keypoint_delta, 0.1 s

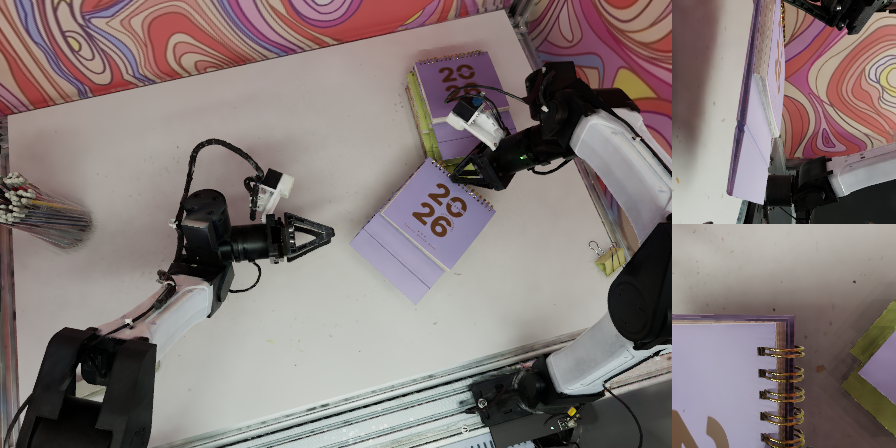R 213 684 296, -61 80 1, 56 42 72, 15. L -20 670 180, 99 10 11, 11 -99 -8, 59. Camera 790, 0 96 29, 100 0 0

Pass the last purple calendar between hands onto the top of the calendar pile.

R501484506495496522478484500 L500500500500496500499505501
